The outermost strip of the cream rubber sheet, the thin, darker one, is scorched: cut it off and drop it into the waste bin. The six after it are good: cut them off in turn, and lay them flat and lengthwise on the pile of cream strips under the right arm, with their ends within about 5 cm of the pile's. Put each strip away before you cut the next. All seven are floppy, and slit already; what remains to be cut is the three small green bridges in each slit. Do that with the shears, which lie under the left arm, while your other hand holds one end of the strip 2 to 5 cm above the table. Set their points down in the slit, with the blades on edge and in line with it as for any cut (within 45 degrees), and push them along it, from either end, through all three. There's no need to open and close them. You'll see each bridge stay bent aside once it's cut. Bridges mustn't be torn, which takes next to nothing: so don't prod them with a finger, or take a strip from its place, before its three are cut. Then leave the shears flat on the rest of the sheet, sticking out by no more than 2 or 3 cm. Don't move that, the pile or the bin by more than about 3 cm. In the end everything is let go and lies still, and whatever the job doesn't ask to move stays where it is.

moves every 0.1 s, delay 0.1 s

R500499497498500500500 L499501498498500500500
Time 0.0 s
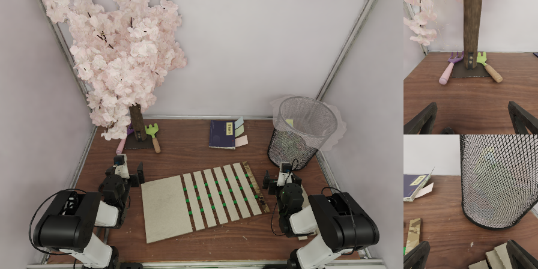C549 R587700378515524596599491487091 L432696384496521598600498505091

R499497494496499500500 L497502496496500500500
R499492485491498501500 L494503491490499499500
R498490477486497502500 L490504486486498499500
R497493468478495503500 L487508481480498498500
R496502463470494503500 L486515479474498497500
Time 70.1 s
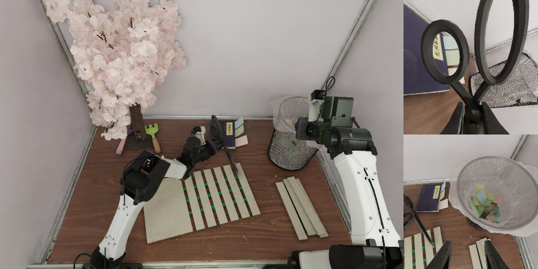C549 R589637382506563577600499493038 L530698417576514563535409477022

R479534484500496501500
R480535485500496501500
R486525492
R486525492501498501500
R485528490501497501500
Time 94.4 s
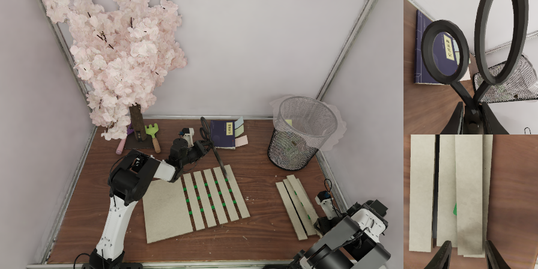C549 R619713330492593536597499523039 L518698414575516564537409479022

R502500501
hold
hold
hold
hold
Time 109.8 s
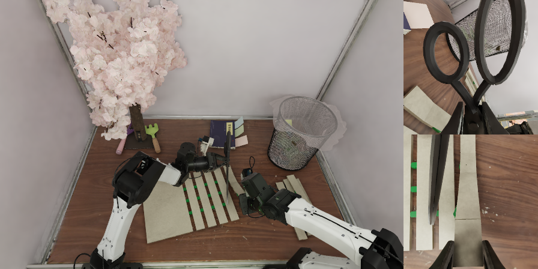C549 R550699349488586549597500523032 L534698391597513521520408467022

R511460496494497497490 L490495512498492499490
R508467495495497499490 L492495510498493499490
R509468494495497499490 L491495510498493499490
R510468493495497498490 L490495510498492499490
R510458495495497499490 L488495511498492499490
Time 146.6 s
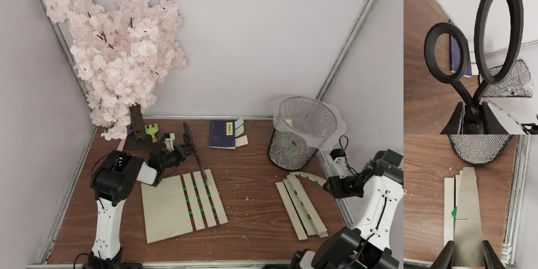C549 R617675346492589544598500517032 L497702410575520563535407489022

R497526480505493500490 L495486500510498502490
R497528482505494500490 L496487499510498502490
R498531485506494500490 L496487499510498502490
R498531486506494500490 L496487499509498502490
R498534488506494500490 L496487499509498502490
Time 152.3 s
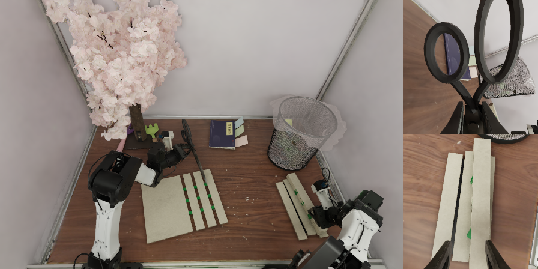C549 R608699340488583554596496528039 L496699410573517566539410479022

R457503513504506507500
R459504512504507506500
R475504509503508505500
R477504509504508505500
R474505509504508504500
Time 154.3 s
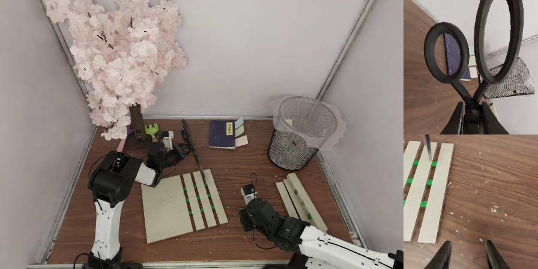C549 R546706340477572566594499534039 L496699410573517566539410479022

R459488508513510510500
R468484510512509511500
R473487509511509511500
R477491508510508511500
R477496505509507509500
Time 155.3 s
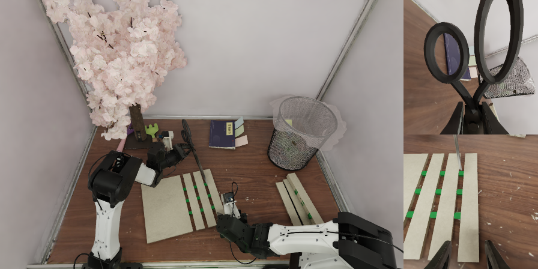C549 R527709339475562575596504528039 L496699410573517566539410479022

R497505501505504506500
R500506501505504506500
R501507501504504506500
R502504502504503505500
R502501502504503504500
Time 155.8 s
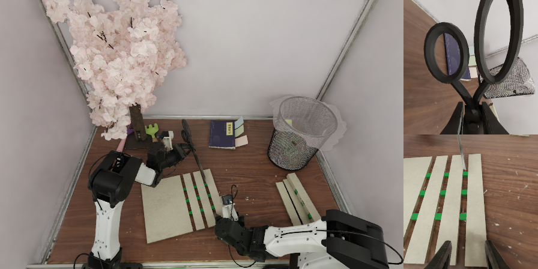C549 R526712338473559576596508528039 L496699410573517566539410479022

R502499503504503503500
R503500502503503502500
R504501502503503502500
R505501502503503502500
R504501501502502501500
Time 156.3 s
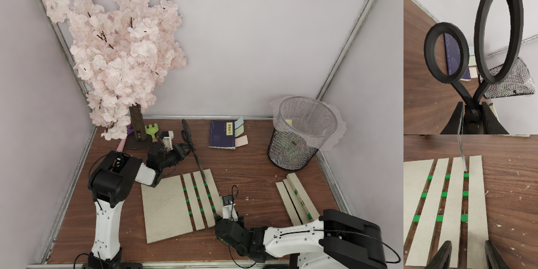C549 R526712339472557577596510527039 L496699410573517566539410479022

R502500501
hold
hold
hold
hold
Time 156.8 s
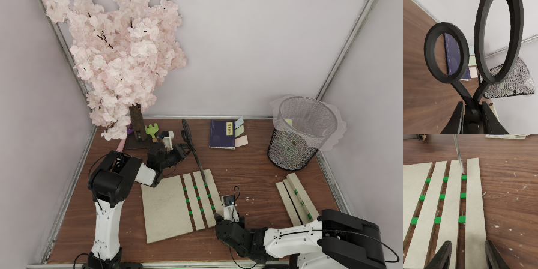C549 R526711339473556578596510526039 L496699410573517566539410479022

hold
R502504499500500498500 L499500501501499501490
R502507499499500497500 L498501502502498501490
R504513498498500495500 L496501504504497504490
R505515498498500494500 L494501506506495506490
R504512498498500495500 L494501506506495506490
R504511498499500495500 L492501507506494506490
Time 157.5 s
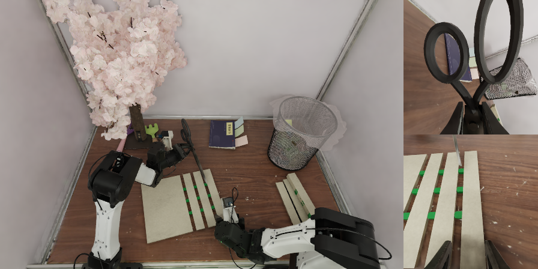C549 R527716338476559577596505526039 L495699411571517568542412477022

R504509498499500496500 L492501507506494506490
R504510498499500495500 L491501508506494506490
R504507499499500497500 L493501506505495505490
R503505500 L492501507504494505490
R502503500499500498500 L491501507504493505490
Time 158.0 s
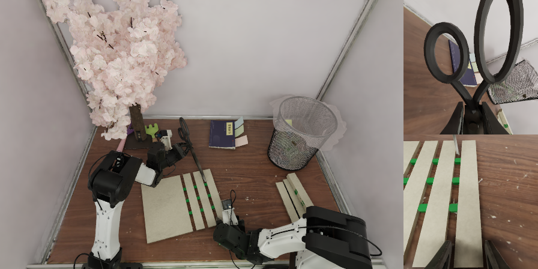C549 R528719338479561576597501526039 L493699413567517572548416476022

R502504500 L490501508504493505490
R502503500 L491501507504493505490
R502503500 L493501505503495504490
R501502500 L495501504502496503490
L497501502502498502490
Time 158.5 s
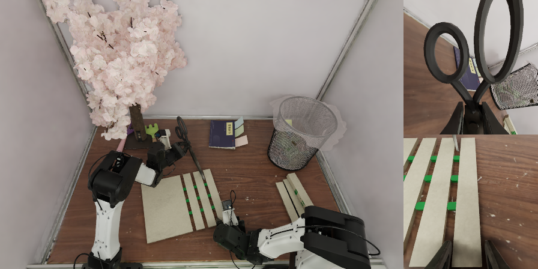C549 R529720338479561576597500526039 L491699414562518576552418477022

L497500502502498502490
L497501502502498502490
L497501502502498502490
L498501502502498502490
L498501501
L499502500
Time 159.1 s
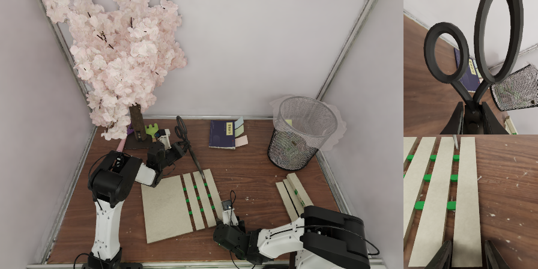C549 R529720338479562576597500526039 L490698415561517577553419476022

L500502500
L500503499
L500504499
L500504499
R500500500500500499461 L501504499
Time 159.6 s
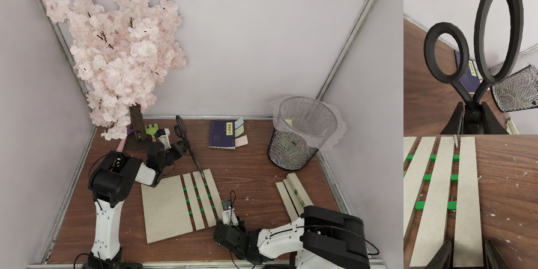C549 R529720338480562576597500526039 L490698415561517578554419475022

R500500500500500499461 L501504499
R500500500500500499468 L501504499
R500500500500500499468 L500504499
R500500500500500499468 L500503499
L500503499
L500503499
L500503499
L500503499
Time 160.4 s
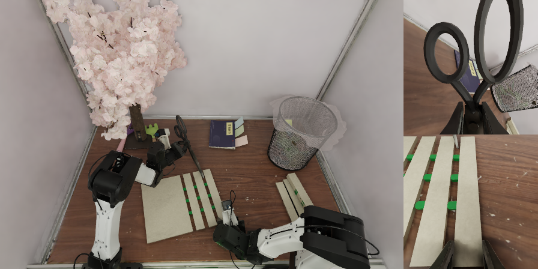C549 R529720338480562576597499526032 L490698415561517578554419475022

L500503499
L499503499
L499503499
L500503499
L500503499
L500503499
L499503499
L500503499
L500503499
R500498501497500499490 L500503499
R500496501493500498490 L499503499
R498492501486500497490 L500503499
R497487500479500496490 L501503499
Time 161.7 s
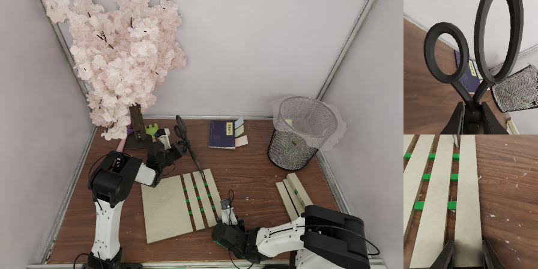C549 R529719338483566573597497526032 L490698415561517578554419475022

R497483500475499496490 L504503496499503500490
R497481499473499495490 L507502494499505500490
R500487495477497496490 L512502490500508500490
R501492492481496496490 L516502487500511500490
R503499489487496497490 L521502484500514500490
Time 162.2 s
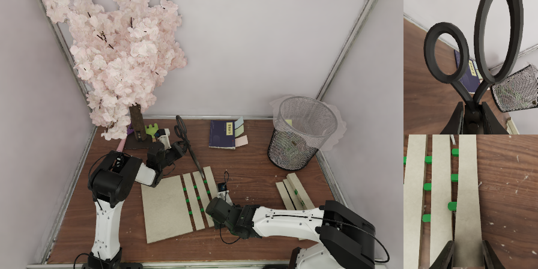C549 R527712342488583555597499523032 L490698415562516577554420474022

R502500491492496498490 L524501481500515500490
R499498494496497501490 L527502479500516500490
R496497498498498502490 L528502477500517500490
R495495500499499503490 L529502476499517500490
R494495501500499503490 L529502475499517500490
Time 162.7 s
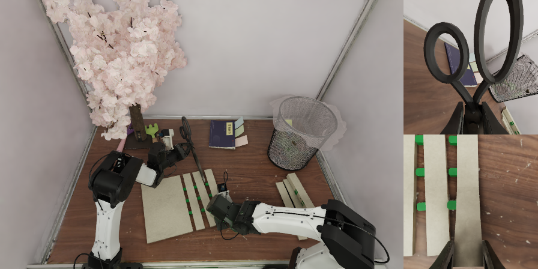C549 R529713339491587548597496525032 L496697411570515569550420466022

R494494501500499503490 L528503475499517500490
R493494502501499504490 L528503474498517500490
R493494503501499504490 L531504471498519500490
R493494503501499504490 L533504468497519500490
R494494503502499503490 L533504467497519500490
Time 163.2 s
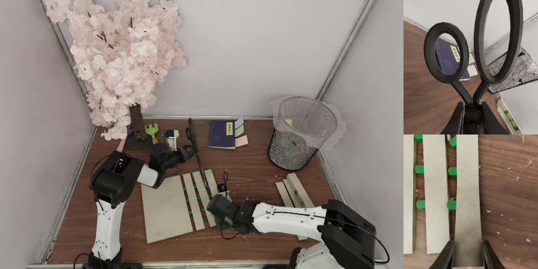C549 R529713339490588547597497526032 L502696406578513562546422459022

R495495503502500503490 L531505468497519500490
R496497502 L528504469497518500490
R497499501 L526504471497517500490
L525504472497516500490
L524504472497515500490
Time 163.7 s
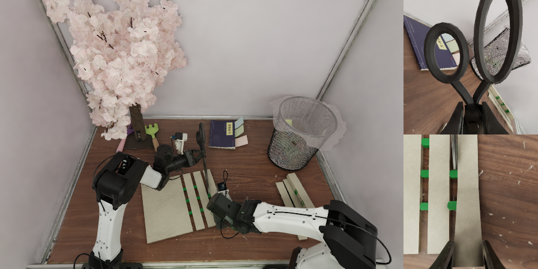C549 R528712339488587548597499526032 L509696399586513550540422452022

L525504470496516500490
L529505465496518500490
L533505461495519500490
L536506458494521500490
L537508455492521500490
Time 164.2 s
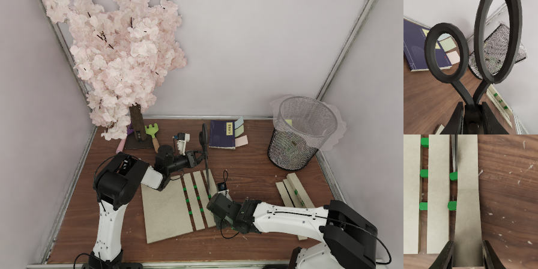C549 R528712339489587548597498526032 L512695397587510547538425446023

R499499502 L537509453490522500490
R498499502 L537510452488522500490
R498499501 L532509456488520499490
L523506466490516499490
R501501498 L515502476492511499490
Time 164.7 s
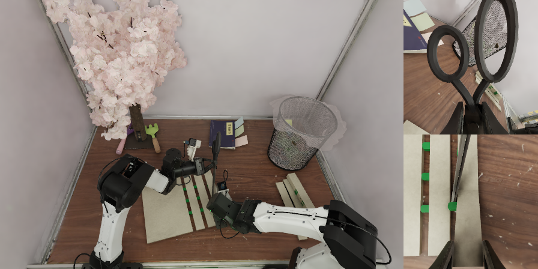C549 R527712340488586549597499525032 L522696386594512531529422444023

R501501499 L512501479491511499490
R501501499 L513501476490512498490
R501501498 L509500476488513497490
R501501498 L505500476486515497490
R501501499 L499499479484515496490
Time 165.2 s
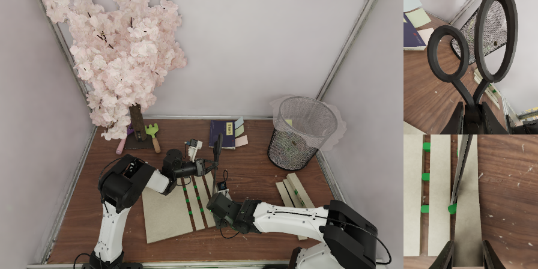C549 R527712340488586549597499525032 L522696385595512530527422444022

R502501499 L495499483483513496490
R502501499 L493499486484512496490
R502501499 L491500490485509497490
R503502498 L491499494487507497490
R504502498 L492499496489505498490
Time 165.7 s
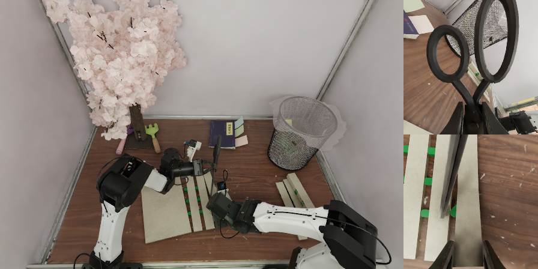C549 R527711340487586549597500525032 L520696383597511521520415451022

R504502499 L492499497490505498490
R504502499 L492499498490504498490
R504502498 L493499498490504498490
R503502498 L496499497491504499490
R503502498 L498499495493504499490
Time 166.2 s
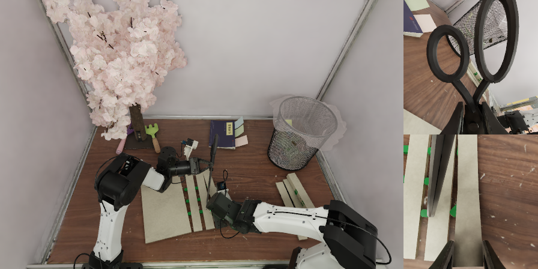C549 R527712340487586549597500525032 L517696384597511521519413455022

R503501499 L500499495493504499490
R503501499 L500499495493504499490
L500499495493504499490
L500499495494504499490
L500499496495503499490
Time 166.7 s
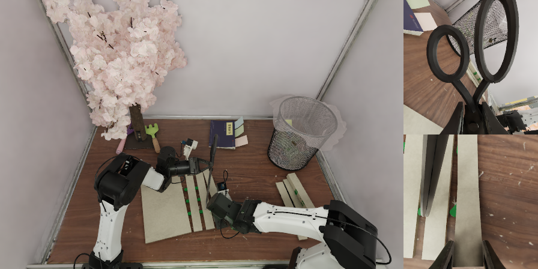C549 R527712340488587548597499525032 L517696384598511519518412457022

L500499498496502500490
hold
L500498501
L500496502
L500495502
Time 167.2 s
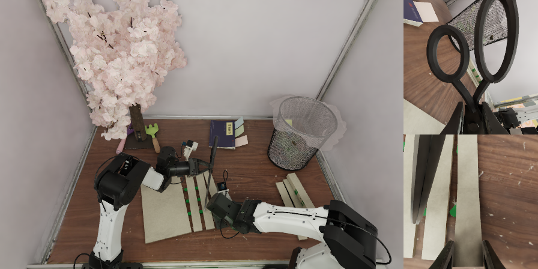C549 R527712340488587548597499525032 L517697382598512516518410461022

L501494502
L501494502
L501494502
L498495503501498499490
L495496504500497498490
L488497509497492498490
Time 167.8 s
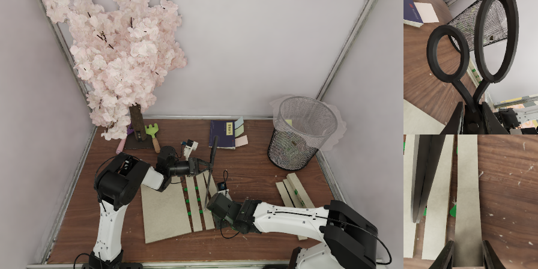C549 R527712340488587548597499525032 L517697383598512517518409461022

L481498514495487497490
L473500518493481496490
L468501520492477496490
L467499520494474496490
L470494519498474496490
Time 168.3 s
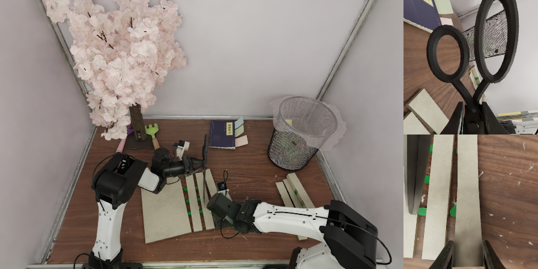C549 R527712340488587548597499525032 L508701389593514533523405477022

L476488515502478496490
L480483513506479496490
L481480512508481496490
L482480510509481497490
L486481507508485497490
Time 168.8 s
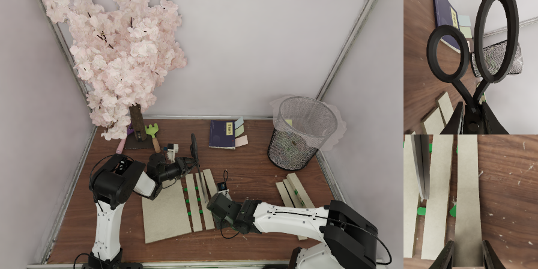C549 R528712340488587548597499525032 L501703393583515553527405485022

L488480505510485499490
L488480505512484500490
L493480502514487501490
L499479499516490503490
L503479498516494504490
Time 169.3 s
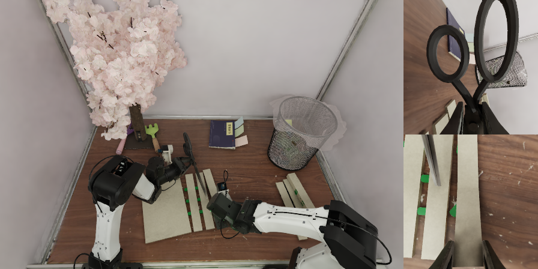C549 R528712340488587548597499525032 L497703395574516565533407485022

L504479497517495505490
L502479497514496503490
L500479498512496501490
L498479498511497499490
L498479497510497498490
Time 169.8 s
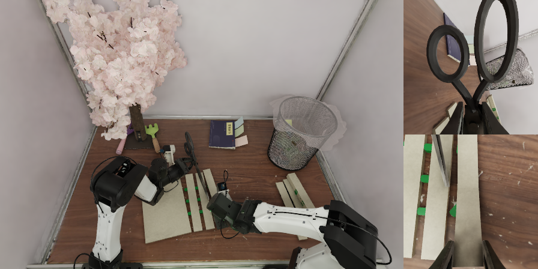C549 R528712340488587548597499525032 L499703395572516567538410480022

L499479497509498498490
L499480497509498498490
L500481498508498498490
L500483499507499498490
L500488500505499498490
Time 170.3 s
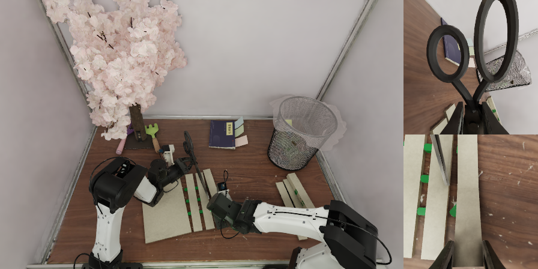C549 R528712340488587548597499525032 L498700394572512569538411476022

L499494500503499499490
hold
L500503499
L501503500
L501503500
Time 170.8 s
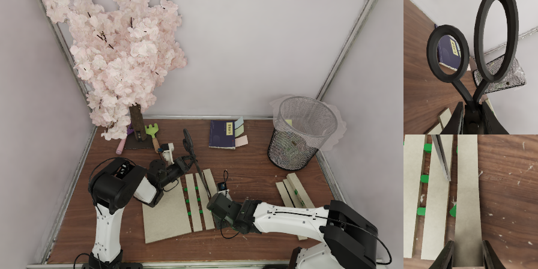C549 R528712340488587548597499525032 L498697395571508570537411473022

L500503500
L500503500
L500503500
L500503500
L500503500
L500503500
L502503499500501502490
L505503498502501503490
L510503494505503506490
L514502492507504508490
L515502490507505508490
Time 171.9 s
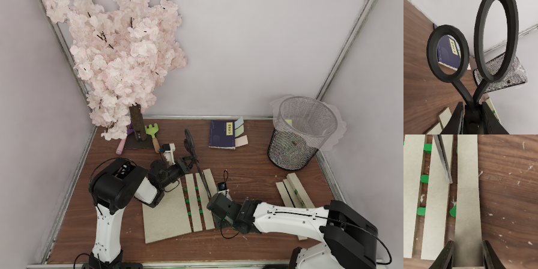C549 R528712340488587548597499525032 L500697393572508569540414469022

L514502491507505507490
L513502491505505506490
L513502490504505504490
L513502489503506503490
L514502488502507502490
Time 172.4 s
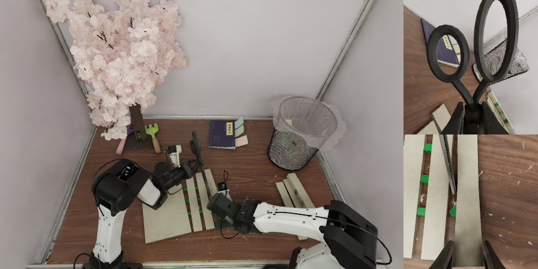C549 R528712340488587548597499525032 L505698390575509565543418461022

L513502488501508501490
L514502487500508501490
L515502485500509501490
L516502484499509500490
L515502485499509500490
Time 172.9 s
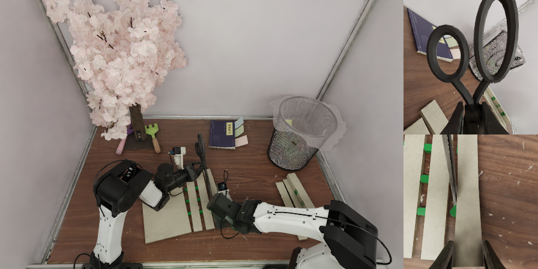C549 R528712340488587548597499525032 L510697386580508559540419457022

L513502486499508500490
L513502486498508500490
L515502484498509500490
R498500500 L516503482498510500490
R498500501 L517503481498511500490
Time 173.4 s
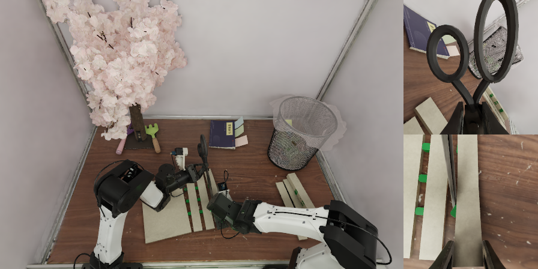C549 R528712340489587548597498525032 L512697384582508557539419455022

R497499501 L514503483498510500490
R497499500 L510502488498507500490
R497500500 L506502493498505500490
R497500500 L504502495498503500490
R498499501 L503502496498503500490
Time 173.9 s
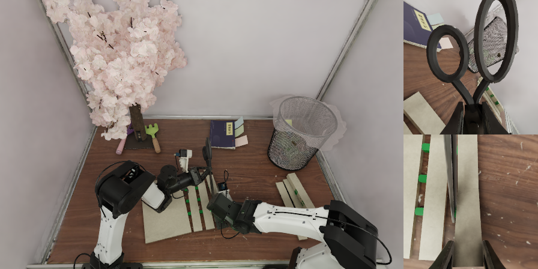C549 R528712340489587549597498525032 L515697380585508551536419453022

R497500500 L503502496498503500490
R497500500 L503502496498503500490
R497500500 L503502497498502500490
L502501498
L502501499
L502501499
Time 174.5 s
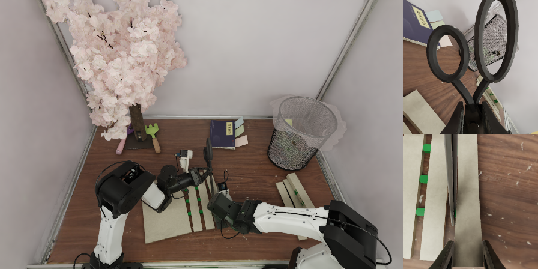C549 R528712340489587549597499525032 L515698380586509550535419454022

L501500499
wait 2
L500499500499501499490
L499499500498501498490
R500496500 L495499502495502497490
R501493501 L491498504493501495490
R506479504 L484497508491501494490
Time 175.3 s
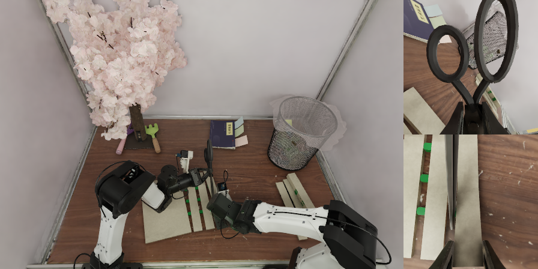C549 R527712339488587548597500526032 L516699378588510546532416457022

R510465505 L478497512490500493490
R517454507 L475497515492499494490
R523452505500499497490 L476497515493498495490
R527457501499499494490 L479497512494499495490
R526475496497499491490 L485497509497499497490
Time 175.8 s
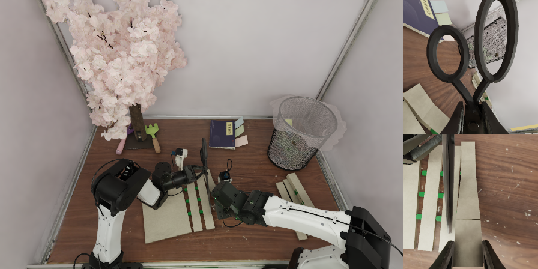C549 R527697344482584550597506525032 L511698381589509544526410466022

R527476495497499491490 L486497509498499497490
R529473496497499491490 L485497511498498498490
R531463499498500492490 L483497513498497498490
R526468498499500494490 L484498513499497498490
R526468497499499494490 L485498514499496498490
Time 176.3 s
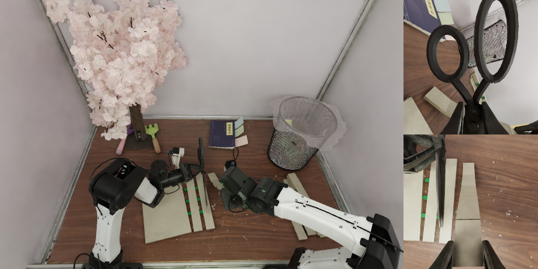C549 R532682346483585550597505525032 L507698382590509543523407470022

R528470496497499493490 L487498515499496499490
R529463498497499493490 L487498516499496499490
R525470497498499494490 L488498516499496499490
R528473495498499493490 L486499517498495499490
R533475495497499492490 L485501518498495499490
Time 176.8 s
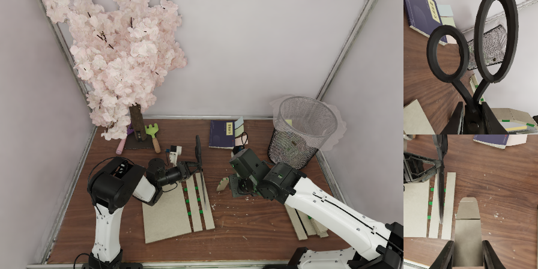C549 R536669348483585550597504526032 L505697385589508544522407472022

R535470498498500493490 L485502518497494499490
R541472501499500495490 L484502520497494500490
R546480500498499494490 L484504521497494500490
R548488498497498494490 L484504521497494500490
R548491497497497494490 L484505520497494500490
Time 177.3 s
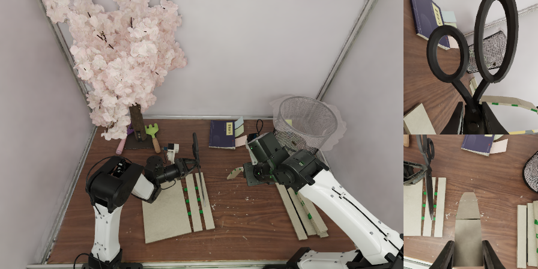C549 R550659353487585550598502522032 L502696388588508547522406475022

R546493497498496496490 L484506520497494500490
R548495498498496496490 L484507519496494500490
R534496495498495497490 L486508517496494501490
R532497495498494497490 L485509517496494501490
R533496496498494497490 L485509518497494501490
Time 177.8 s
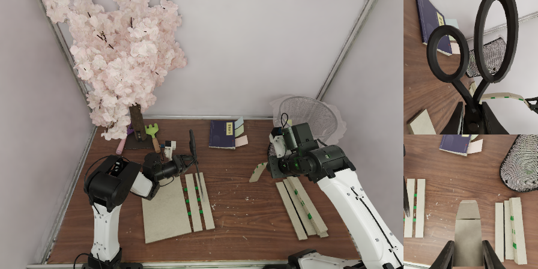C549 R566658357489586549598500520032 L500696391587508549522405478022

R540495499499495498490 L483508520497493501490
R531496497499496498490 L484507519498494501490
R528497497498494498490 L484509519498494501490
R528499498497493499490 L484510519497494501490
R537498501497495499490 L484510520497493501490
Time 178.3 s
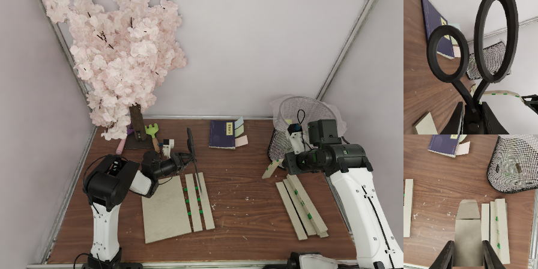C549 R581655360490586551598499520032 L498695394585508551522405479022

R528500499497495499490 L485511518497494501490
R524500498497494500490 L484513518497494502490
R525499498497494500490 L484514518497493502490
R533498500497495501490 L483514520497493502490
R525500499497496500490 L484514518497493502490
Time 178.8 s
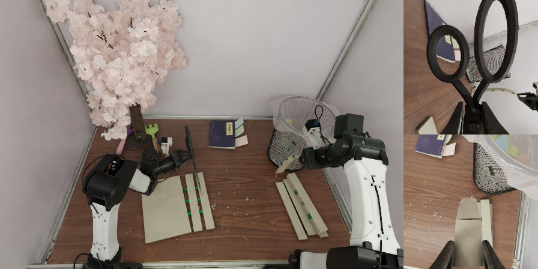C549 R597654364492586551598498519032 L496695397584509553523405480022

R522505498497495501490 L483514519497493502490
R523510498497494502490 L482516520497492503490
R520509498497495502490 L482516520498493503490
R519516491497496502490 L482516521498492503490
R512522484498495502490 L481516522499492504490
